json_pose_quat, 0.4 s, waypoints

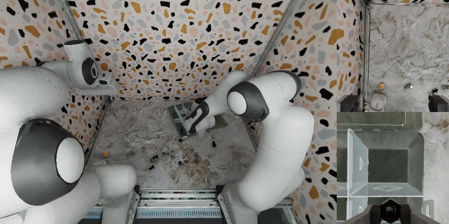R 424 -123 54, -1 0 -100, -94 -35 1, 21. L 390 406 383, -1 0 -100, 3 -100 0, 78. Camera -131 68 894, 65 -1 -76, 0 -100 1
{"right": {"position": [0.424, -0.123, 0.054], "rotation": [0.002, 0.820, -0.572, -0.003], "gripper": 0.021}, "left": {"position": [0.390, 0.406, 0.383], "rotation": [0.002, 1.000, 0.016, -0.003], "gripper": 0.078}}

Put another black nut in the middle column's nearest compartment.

{"right": {"position": [0.424, -0.123, 0.047], "rotation": [-0.002, 0.816, -0.578, 0.001], "gripper": 0.009}, "left": {"position": [0.390, 0.407, 0.382], "rotation": [0.001, 1.000, 0.014, -0.001]}}
